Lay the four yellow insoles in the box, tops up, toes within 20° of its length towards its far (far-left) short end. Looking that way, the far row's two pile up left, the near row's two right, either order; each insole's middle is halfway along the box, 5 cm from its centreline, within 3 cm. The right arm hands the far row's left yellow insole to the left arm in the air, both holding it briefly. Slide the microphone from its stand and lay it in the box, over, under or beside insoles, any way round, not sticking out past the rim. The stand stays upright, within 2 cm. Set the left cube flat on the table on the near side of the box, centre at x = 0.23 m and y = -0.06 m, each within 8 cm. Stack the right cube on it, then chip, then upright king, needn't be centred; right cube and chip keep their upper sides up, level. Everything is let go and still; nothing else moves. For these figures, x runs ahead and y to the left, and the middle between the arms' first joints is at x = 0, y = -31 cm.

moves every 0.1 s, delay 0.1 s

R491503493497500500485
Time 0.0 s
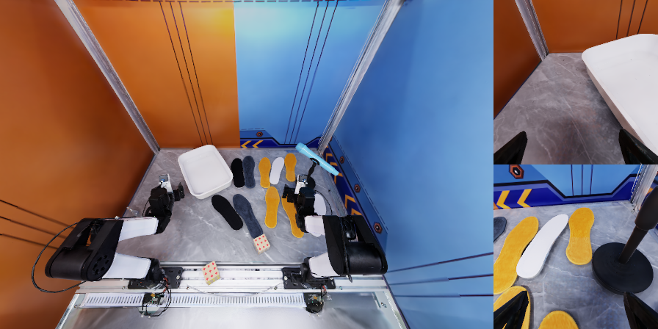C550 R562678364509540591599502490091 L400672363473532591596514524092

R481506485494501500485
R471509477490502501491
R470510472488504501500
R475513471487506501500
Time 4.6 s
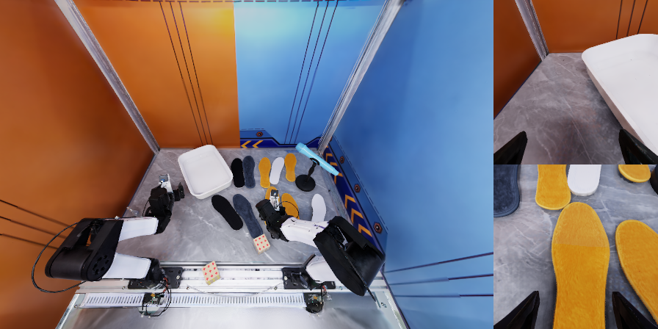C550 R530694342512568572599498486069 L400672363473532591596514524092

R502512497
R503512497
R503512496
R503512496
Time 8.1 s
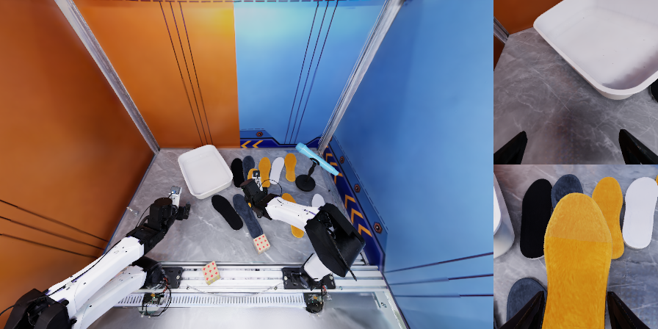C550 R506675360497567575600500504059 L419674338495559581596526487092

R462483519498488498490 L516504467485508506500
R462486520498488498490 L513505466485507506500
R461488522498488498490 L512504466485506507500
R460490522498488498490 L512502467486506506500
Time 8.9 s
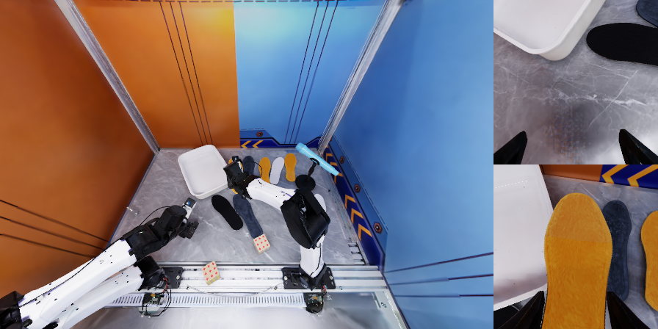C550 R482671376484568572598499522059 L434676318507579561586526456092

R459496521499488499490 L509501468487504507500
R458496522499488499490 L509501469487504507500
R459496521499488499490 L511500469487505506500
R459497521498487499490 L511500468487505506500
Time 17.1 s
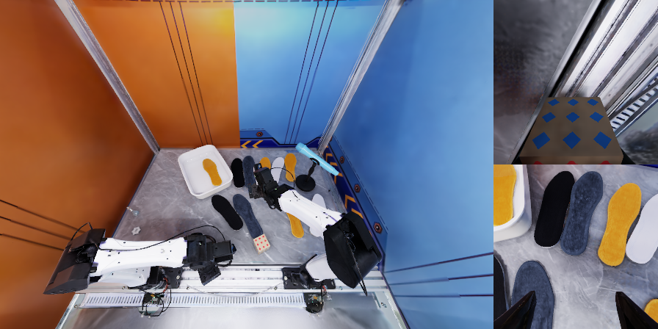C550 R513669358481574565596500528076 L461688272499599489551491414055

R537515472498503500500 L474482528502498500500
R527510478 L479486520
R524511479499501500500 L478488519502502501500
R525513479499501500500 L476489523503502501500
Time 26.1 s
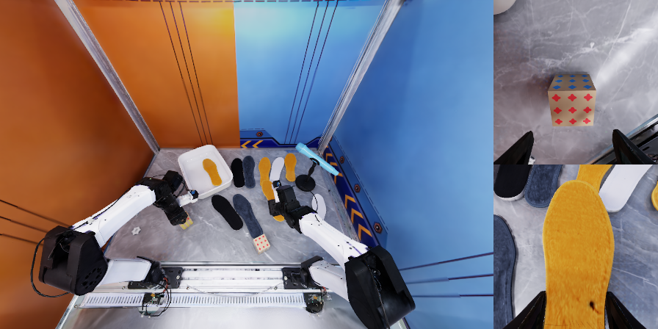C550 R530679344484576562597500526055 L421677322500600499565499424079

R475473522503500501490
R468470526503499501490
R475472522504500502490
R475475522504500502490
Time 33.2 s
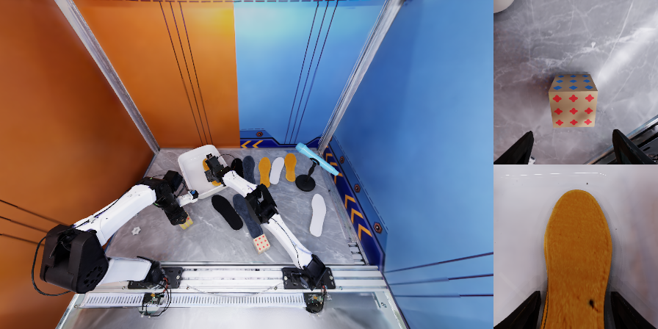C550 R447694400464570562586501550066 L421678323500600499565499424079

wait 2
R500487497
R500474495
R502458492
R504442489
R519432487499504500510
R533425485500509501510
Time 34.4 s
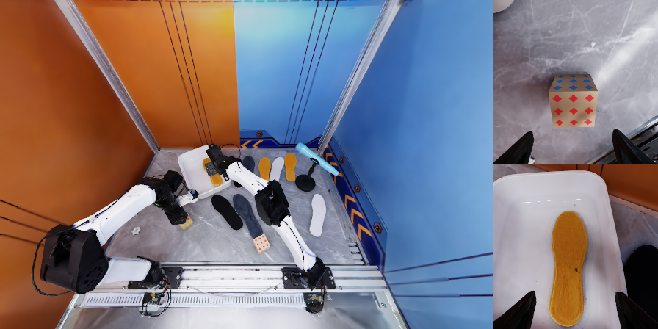C550 R459669392469571563590501544076 L421678323500600499565499424079

R555497495498514499500
R552491495499514500500
R551485495501513502500
R550483495502513502500
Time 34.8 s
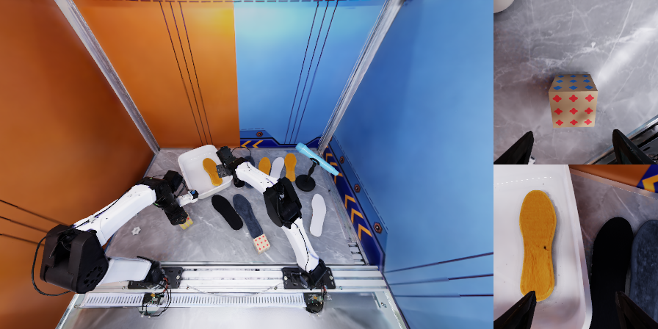C550 R474672389479576561594499534076 L421678323500600499565499424079

R551487495502513502500
R550494495502513501500
R549501494501513501500
R549505493501513501500
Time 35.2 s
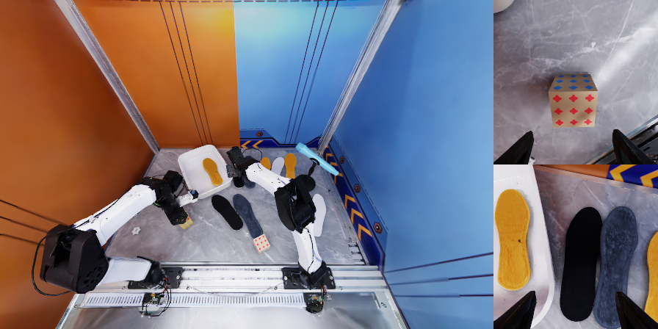C550 R489672387485576563597500524076 L421678323500600499565499424079

R547509493501513501500
R546511493501513501500
R544511494502512501500
R543514494502512501500
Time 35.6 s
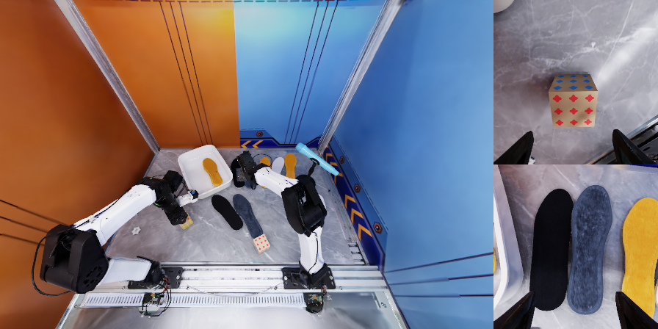C550 R500678384491578562599499515076 L421678323500600499565499424079

R543515495502512501500
R540514496502512500500
R530507497503510501500
R526504497503509501500
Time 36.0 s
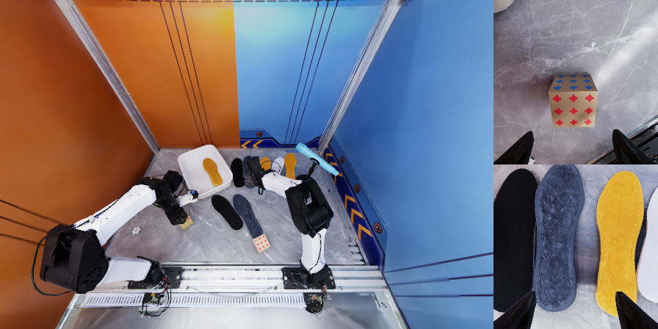C550 R513687382499580561600498504076 L421678323500600499565499424079

R523501497503508501500
R524502497503508500500
R523502496502507500500
R521502496502506500500
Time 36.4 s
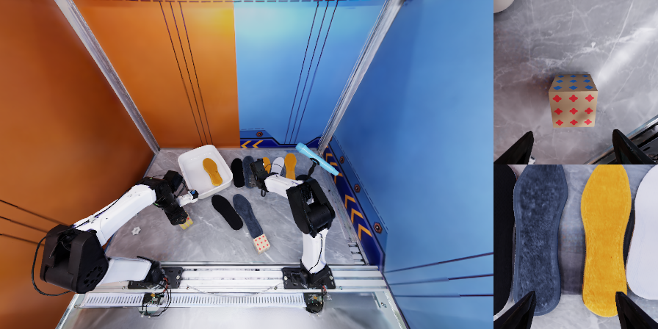C550 R517689381501579561600499500076 L421678323500600499565499424079

R518500496502506500500
R517499496502506500500
R517499496502506500500
R517499495501506500500
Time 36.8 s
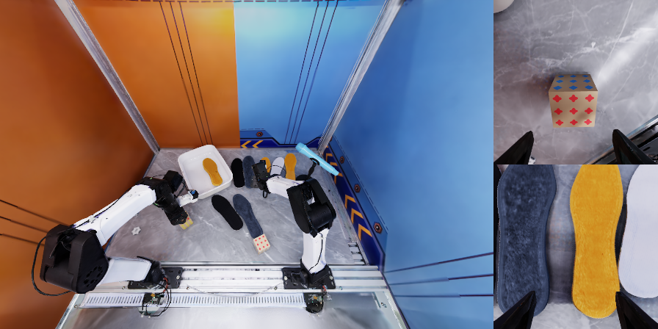C550 R520691381502579561600499498076 L421678323500600499565499424079

R518499495501505500500
R515497496501505500500
R513497496502504500500
R510496496502503500500
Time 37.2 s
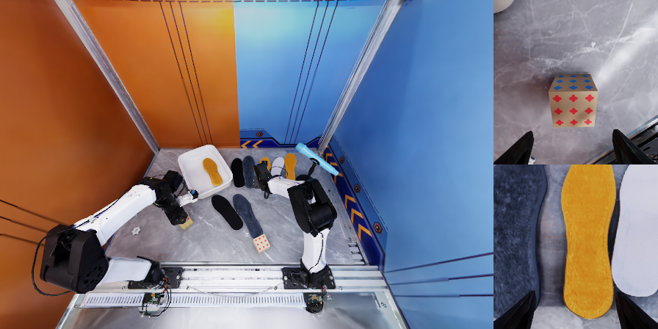C550 R522692381503579561600499496076 L421678323500600499565499424079

R509496495501503499500
R509495495501503499500
R509495496501503499500
R508496496501503499500
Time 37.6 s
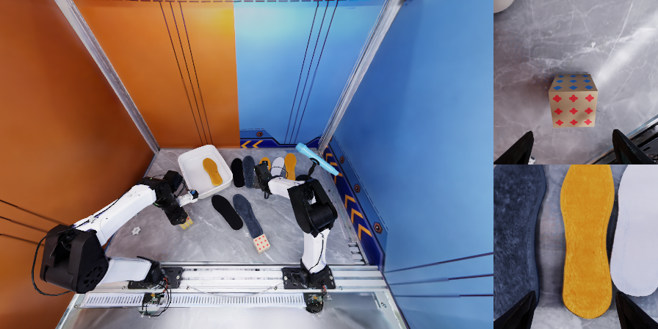C550 R522691380504578562600499495076 L421678323500600499565499424079

R507498498
R504501498
R502502499
hold
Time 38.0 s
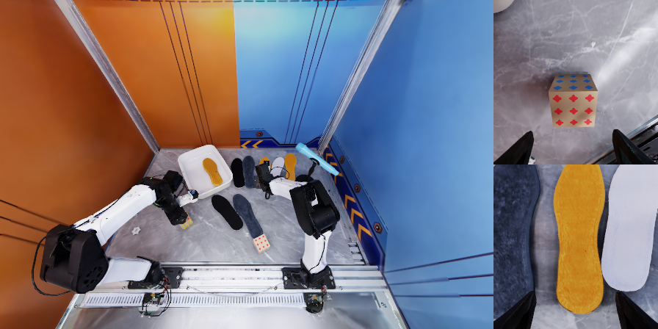C550 R524691380506578562600498493076 L421678323500600499565499424079

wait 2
R501501499500500501493
R502502498500500500493
R504503498500501500494
R504503499
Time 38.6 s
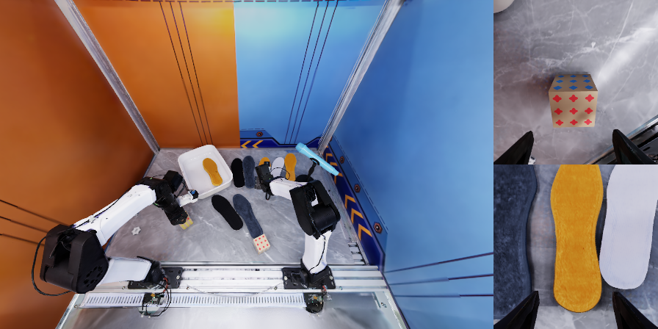C550 R525692379506579562600498493069 L421678323500600499565499424079

R502504500
R501505501
R500506502
R499507502
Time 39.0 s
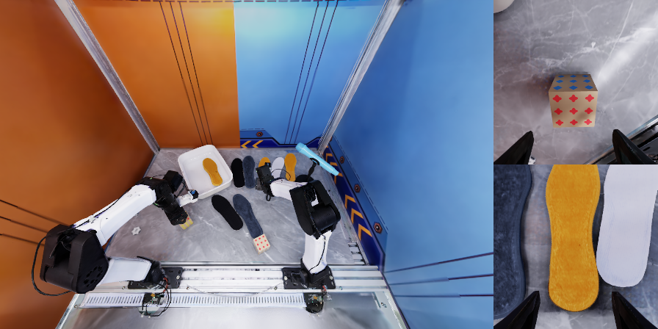C550 R526693379506578562600498492068 L421678323500600499565499424079

R500511501
R500513500
R500516500
R500517500
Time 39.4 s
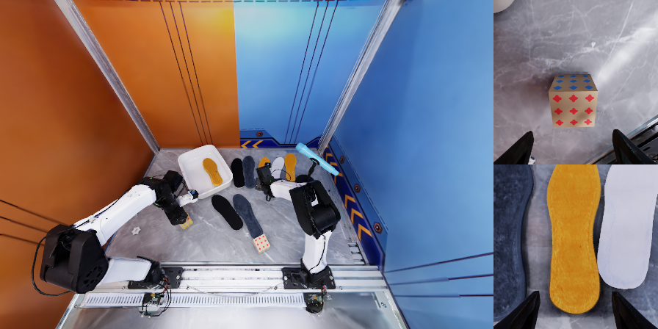C550 R525693379506577564600499492068 L421678323500600499565499424079

R500519500
R501523499497500499500
R501524498497500499500
R501524498497500499500
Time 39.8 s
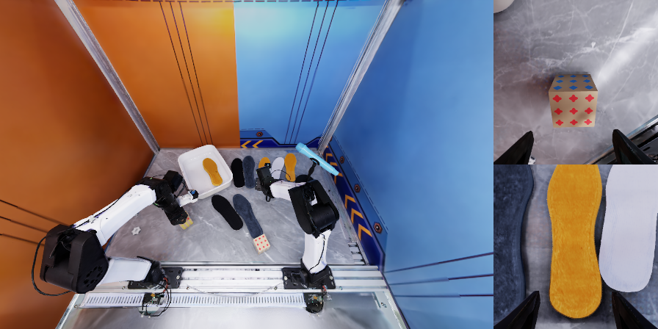C550 R525695380506577564600500492068 L421678323500600499565499424079

R501523498497500499500
R501523499
R501522499
R501523498
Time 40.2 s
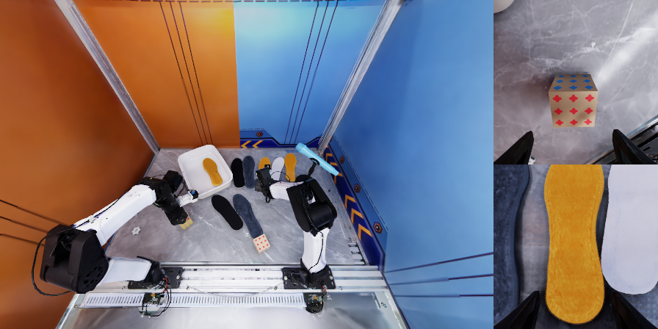C550 R525698380506577564600500492068 L421678323500600499565499424079

R501523498
R500523498
R501522496497500499500
R500500500500500500500
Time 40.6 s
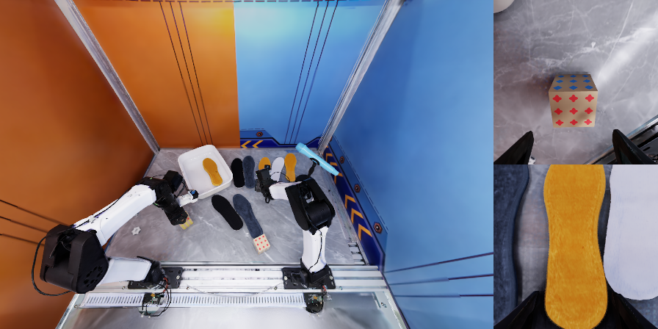C550 R525698381505575566600500491068 L421678323500600499565499424079

R500500500500500500500
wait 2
R500504501
R500507502
R500505502
R500502502
R500503502
R499503502
R499503502499500500493
R499503502499500500493
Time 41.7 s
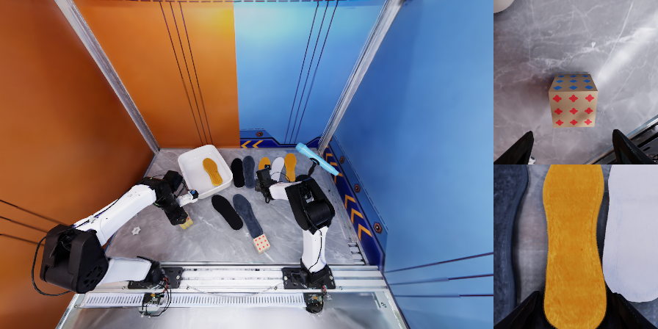C550 R525698381506575566600501491065 L421678323500600499565499424079

R499503501499500500486
R499503502499500500486
R499502502499500500486
R499502502499500500493
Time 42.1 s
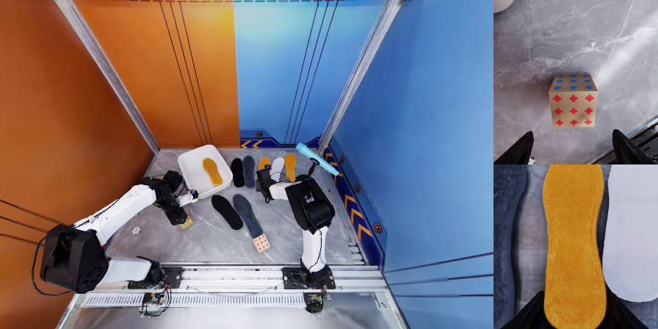C550 R525698381506575566600501491057 L421678323500600499565499424079

R499503501500499500493
R500504500499499500493
R500505499
R499499500507499499490 L503496506501492499513
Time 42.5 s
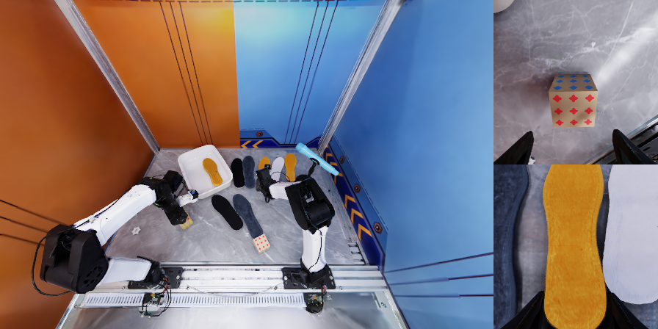C550 R525698382506575566600501491057 L421678323500600499565499424079

R499492501515500498490 L506491512502485498513
R499488500522500498490 L509487517503478498507
R500484499525500497490 L510486518503474497500
R499481499527500496490 L511487516502472496500
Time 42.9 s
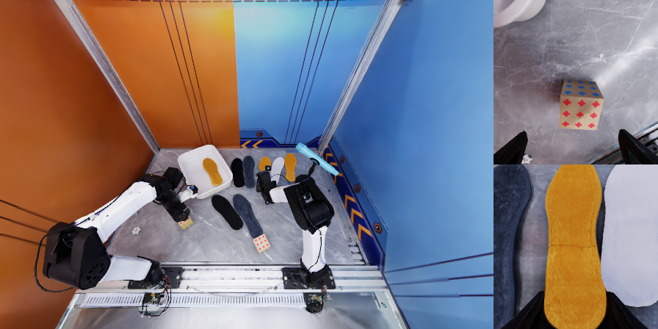C550 R526697382506564577600502490057 L422675328501600503576501435091

R498478499528500496490 L511487515501471496500
R491472499527498497490 L512487515501471496500
R485465498526496498490 L512487515502471496500
R475460492520493499490 L512488512501474496500
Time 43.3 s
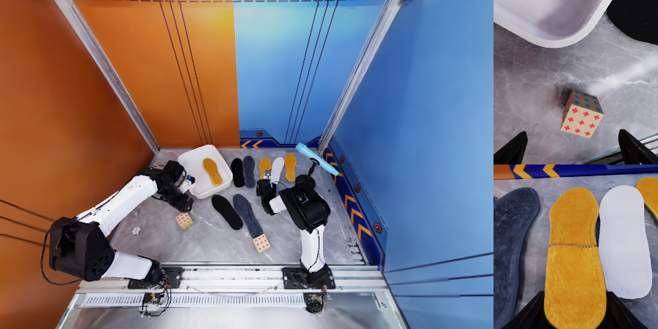C550 R525695381507547588600499493057 L424670334503600507591500459091

R468459486515490499490 L511490510501476496500
R464460481510488498490 L511491510501478496500
R463457479509488499490 L511491509501480497500
R463459478507488499490 L511491510501481497500
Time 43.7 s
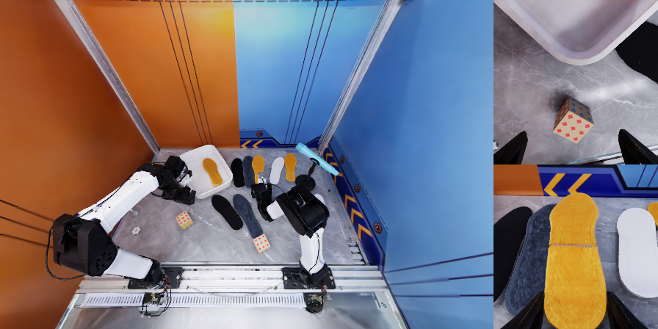C550 R516688377499539592600498502057 L426668338504599509597499477091

R464467475505487498490 L510491511501481497500
R465476472502487497490 L509491511501480497500
R465481470501487496490 L509491510501480497500
R463483469501486496490 L510491510501481498500
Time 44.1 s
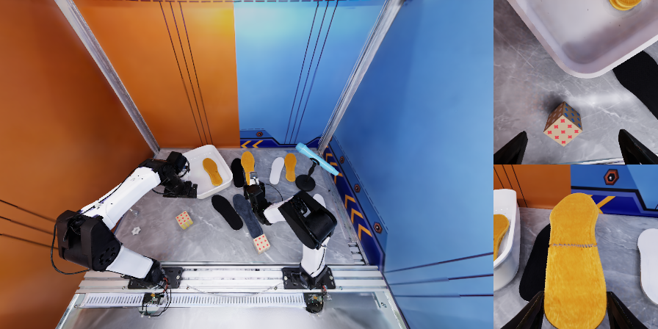C550 R502678370486535593599497516057 L428664342505599512600496498091

R462486469501486496490 L510491510501481498500
R462488469501486497490 L509491511501481498500
R461489470502486497490 L508492511501480498500
R460488471502486498490 L507492511502480498500
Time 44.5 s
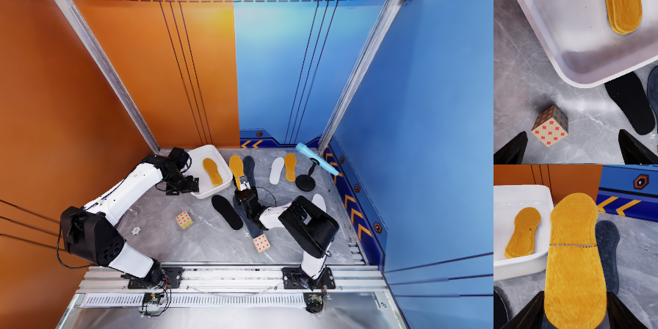C550 R490677361475537590595493530057 L431661346505599515598492516091

R459486472503486499490 L507492511502480499500
R457484473503486500490 L507491511502481499500
R456484474504486500490 L507491512502481499500
R455486473503486500490 L506492511502480499500
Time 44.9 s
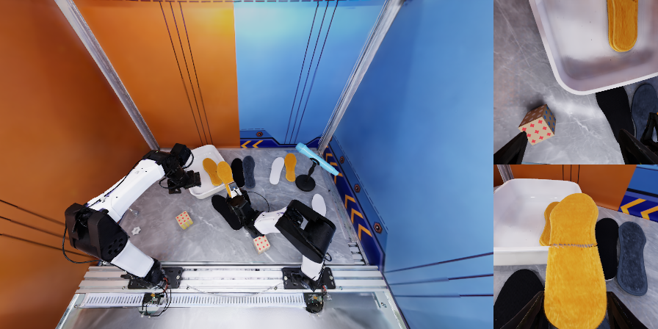C550 R480677354465537586591491541057 L433659349505598517595490531091

R456490472503486499490 L506493510501480500500
R457494472502486499490 L506496510501480500500
R461498474501486498490 L505497509501482500500
R466499477501488498490 L504499507501484501500
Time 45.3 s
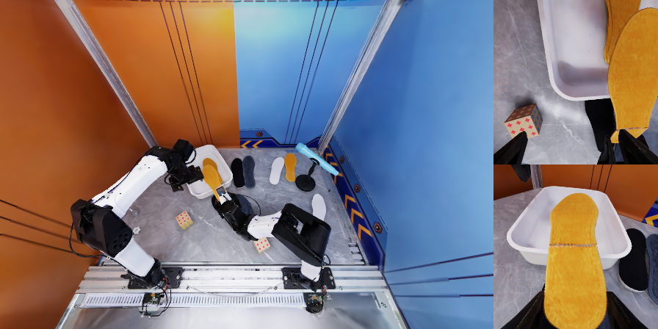C550 R465674345453536581584489554057 L435657353504598519586487549091

R471497481501490498490 L503499506501486501500
R478497485501492499490 L503499504501490501500
R486496489501494500490 L505502506501493501500
R492497492501496500490 L506505507501495502500
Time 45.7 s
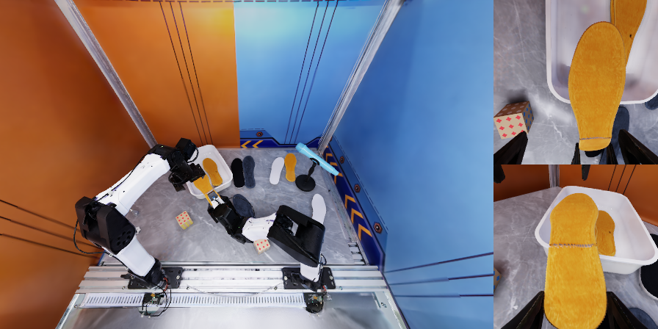C550 R459674342448536577580488559057 L436657355503598520580486558091

R494497494501497500490 L508506509501496502500
R494497494501497500490 L508506509501497502500
R494497494501497500490 L507504510502498501500
R493496494501497501490 L507503510503498501500
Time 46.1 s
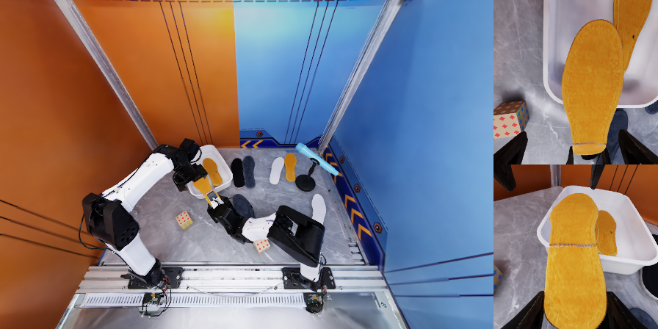C550 R459675342448536577579487559057 L437659356502598518579487561091

R494496495501497501490 L507503510503498501500
R496496497 L507503510503498501500
R498496499 L506502509503499502500
R499496500 L504501507503499502500
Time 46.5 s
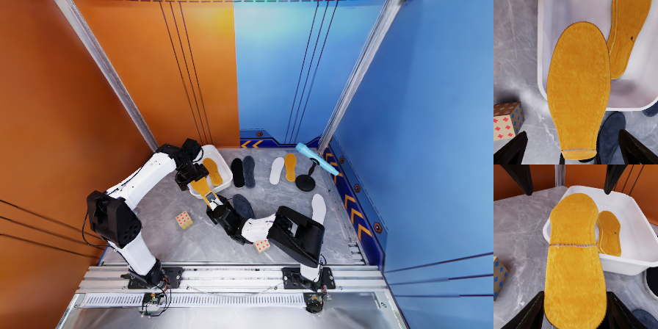C550 R458675340446537576578487561057 L439660357502598518578487562091

R499496500 L503499506503499502500
R499496500 L503499505503500501500
R499497500 L503499505
R499497500 L503499505
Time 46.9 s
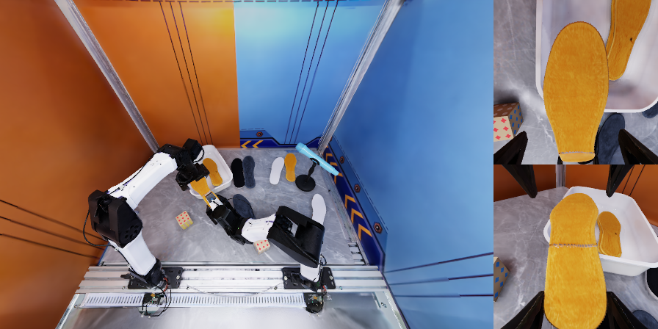C550 R457674340446536576578487562057 L439660358502598519577487562091

R500498500 L502499504
L501500503
hold
hold
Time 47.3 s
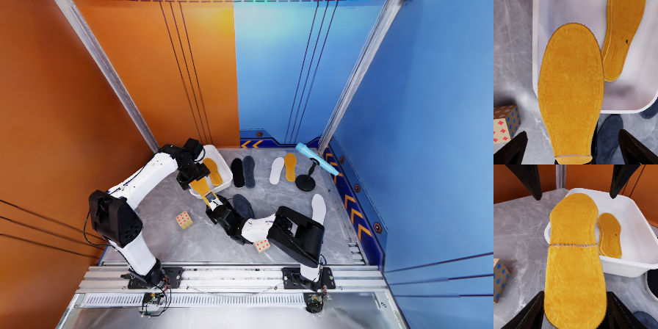C550 R457674340446535576578487562057 L439660359501598521578486561091

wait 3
L502509497498502499500
L504517495496504499500
L504518494496504499500
L504522492495504499500
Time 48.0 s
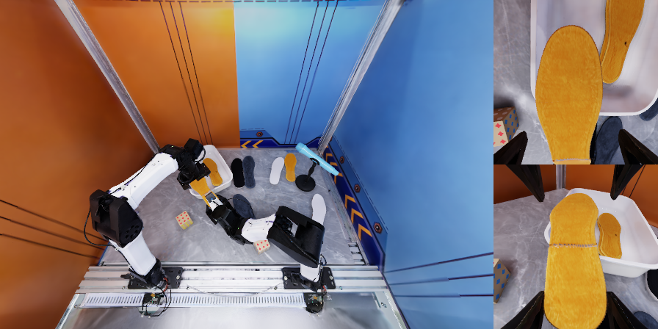C550 R457674340446535576578487562057 L440662359501598521578487561091

L505521493496504498500
L505520493496504498500
L505516494497504498500
L504514495497504498500
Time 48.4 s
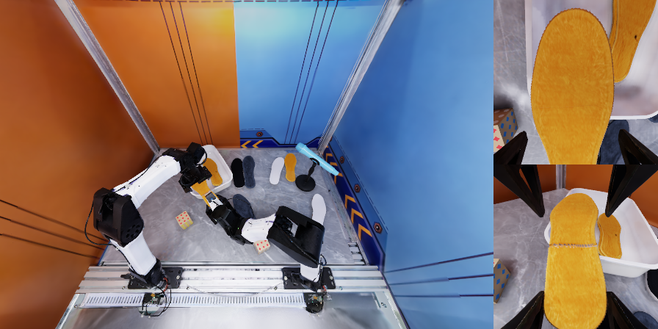C550 R457674340446535576578487562057 L440667358501598519579487561091

L504514495498503498500
L504515495497503498500
L503516495497503499500
L504515495497503499500
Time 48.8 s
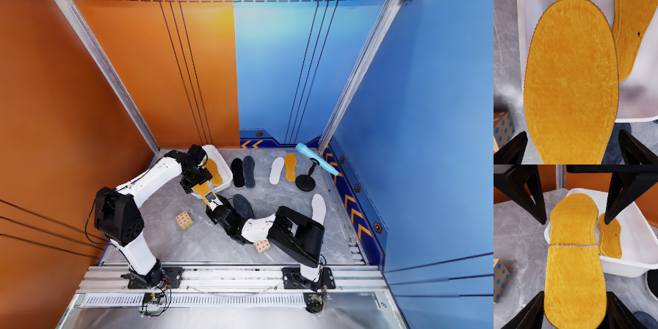C550 R457674340446535576578487562057 L441669359502598519579487560091

L503512495497503499500
L502510494497503499500
L502508494498502499500
L501507493498502499500
